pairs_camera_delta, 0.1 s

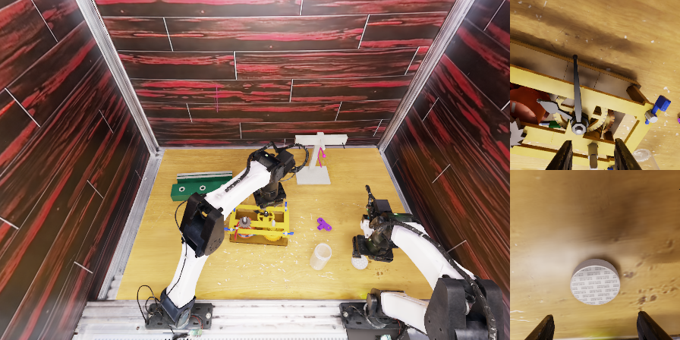R 375 293 818, 0 63 78, 99 10 -9, 68. L 51 129 862, 6 60 80, 96 -25 12, 31. Camera 885, -1 -63 -77

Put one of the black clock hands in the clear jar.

R: position x=+0 y=+0 z=+0 grip=+1 | L: position x=-11 y=+7 z=+3 rotation rx=-2.4 ry=-1.8 rz=+1.3 grip=-1
